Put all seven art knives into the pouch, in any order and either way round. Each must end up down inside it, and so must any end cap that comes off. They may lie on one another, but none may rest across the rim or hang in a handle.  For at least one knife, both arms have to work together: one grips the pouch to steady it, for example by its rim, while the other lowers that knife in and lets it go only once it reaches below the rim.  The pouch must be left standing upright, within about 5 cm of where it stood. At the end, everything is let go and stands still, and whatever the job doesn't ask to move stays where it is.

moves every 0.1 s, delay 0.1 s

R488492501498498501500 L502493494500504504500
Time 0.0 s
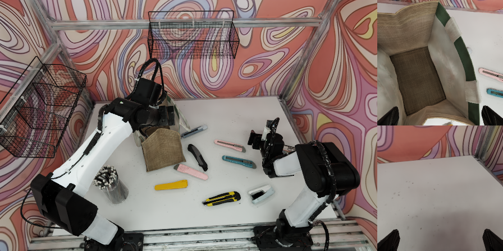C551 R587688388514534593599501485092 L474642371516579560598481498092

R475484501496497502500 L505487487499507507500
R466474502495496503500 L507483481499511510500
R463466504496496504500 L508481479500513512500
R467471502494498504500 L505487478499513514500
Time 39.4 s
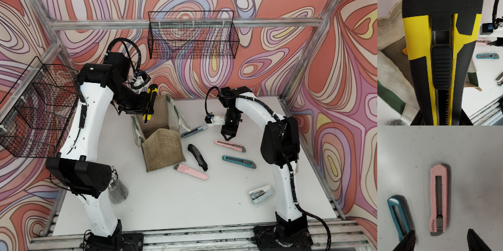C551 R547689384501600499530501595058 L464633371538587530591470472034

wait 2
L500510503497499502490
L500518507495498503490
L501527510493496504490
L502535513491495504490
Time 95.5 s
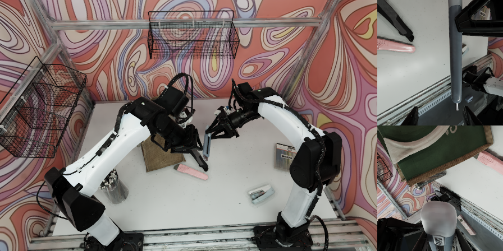C551 R518648355417552479556580477029 L506642336555583504583445489049

L505486495502500495500
L505486495502500495500
L504488495502501496500
L503492497502501497500
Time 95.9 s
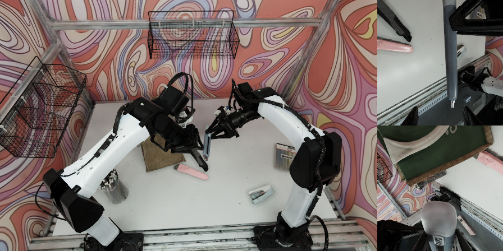C551 R518648355417552479556580477029 L507640335557582504582444488049

L502496499
L502499501
hold
hold
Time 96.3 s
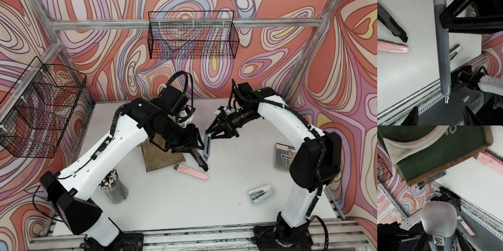C551 R518648355417552479556580477029 L507639335559581505580442487049

hold
L509508500
L517516501
L522525502
L522532505
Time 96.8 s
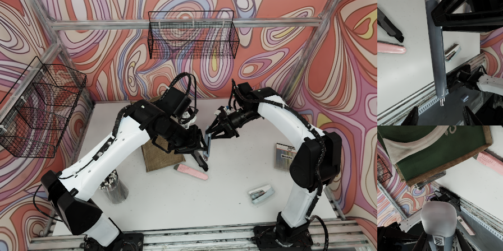C551 R518648355417552479556580477029 L511641333560580504579441485049

L520532509500497502500
L518530510500497502500
L512522510500497502500
L506515509500498502500
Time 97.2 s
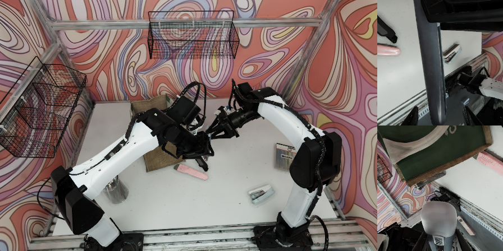C551 R518648355417552479556580477029 L516647333560580504579441486049

L502511508500498502500
L500511507500498503500
L500512506500498503500
L499512506499498504500
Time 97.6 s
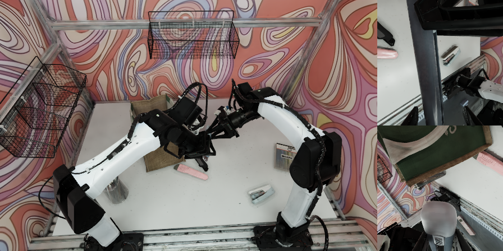C551 R518648355417552479556580477029 L518647334561579505579440486049

L499511504499499503493
L499508503499499503493
L498503501500499501486
L498500501500500500486
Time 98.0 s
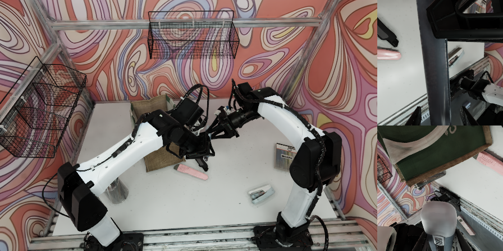C551 R518648355417552479556580477029 L518650335559581505580442487041

L499500500500500500486
L499499500500500500486
L500499499500500500486
L499499499500500500487
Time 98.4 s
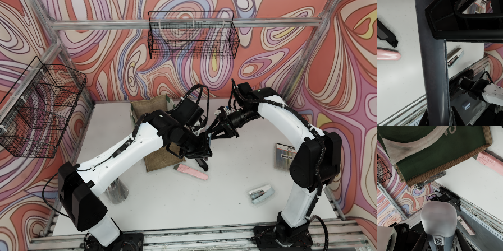C551 R518649355417552479556580478029 L518650335559580505580442488020

L498500499500501501489
L500499500502502500490
L501498499502502500491
L501498499502502500491
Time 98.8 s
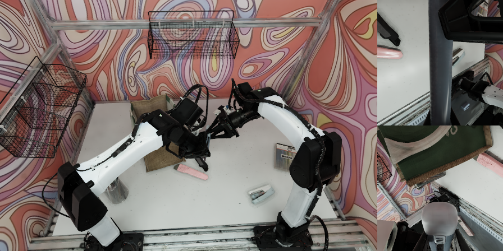C551 R518648356417552479556580479028 L517651336558581505581442490014

L501498499502502500495
L501498499502502500495
R500500499499501499519 L501498499502502500495
R500500499499501499519 L501498499
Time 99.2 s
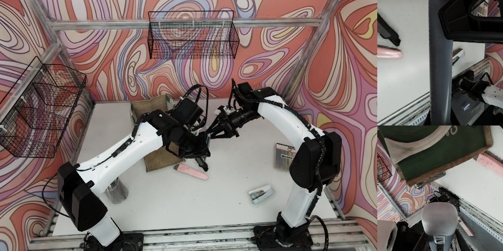C551 R518648356417552479556580479031 L517651336558581505581443489014

R500500499500501500513 L501498499
L500498501
L500498501498498499490
L500498501498498499490
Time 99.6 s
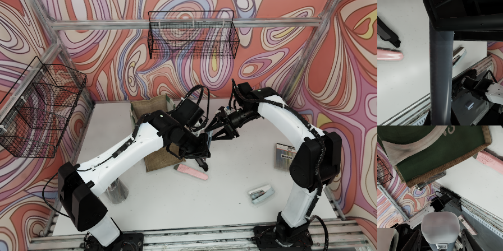C551 R518649355417552479556579475046 L517651335558582505581443485014

R512492501 L500498501498498499490
R523484504 L500498501
R533476507503499501500 L501498501
R539474509 L501498500
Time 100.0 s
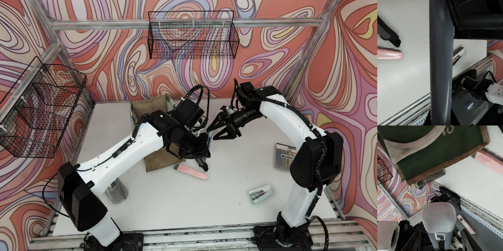C551 R522646356417553481556579476046 L517651335558582505581443486014

R528486504 L501498500
R528498505497501500515 L496493506501497500490
R530504509497506501515 L491488512502494502490
R524503510499506501507 L490489512502494502490
